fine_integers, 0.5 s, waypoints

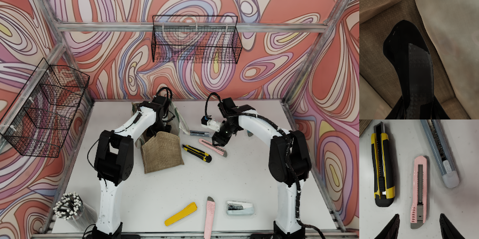R 419 -119 76, 14 26 -96, 86 -52 -2, 55. L 419 140 80, 11 -10 -99, -18 -98 8, 32. Camera -117 60 888, 63 0 -77, 0 -100 0
41877,-11869,7604,-25810,-14498,-3679,5525,41942,13963,8002,30303,-2729,1762,3237

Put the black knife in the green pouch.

41787,-11829,7530,-25892,-14525,-3738,5554,41543,14165,4402,29995,-1967,807,0
